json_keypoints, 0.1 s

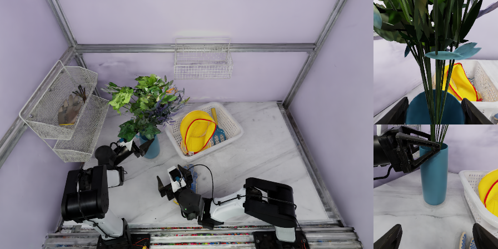R 230 129 132, 86 49 -11, 50 -87 1, 92. L 368 225 218, 64 -75 14, -72 -65 -22, 70. Camera -126 63 877, 64 -1 -77, -2 -100 0
{"right": {"points": [126.5, 70.2, 144.8, 202.2, 178.1, 131.0, 258.0, 80.5, 132.4]}, "left": {"points": [290.9, 315.4, 202.0, 335.4, 195.3, 208.2, 400.5, 254.3, 228.3]}}

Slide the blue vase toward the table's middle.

{"right": {"points": [130.9, 85.3, 140.5, 207.2, 193.6, 136.1, 263.1, 95.6, 136.3]}, "left": {"points": [286.2, 314.1, 175.1, 331.8, 195.4, 179.6, 394.6, 250.4, 194.2]}}
